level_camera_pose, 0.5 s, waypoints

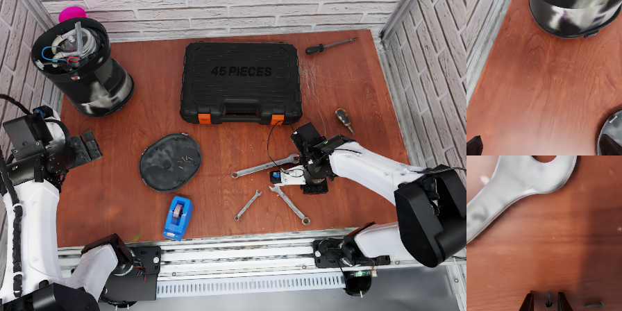R 222 840 228, 0 100 -2, -4 2 100, 19. L -396 691 275, -20 83 52, 93 -1 38, 94. Camera 856, 1 94 35, 100 -1 0
R555710307500600498496502600019 L401673319480583552593499538094

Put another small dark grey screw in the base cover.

R555711308500600499497501600019
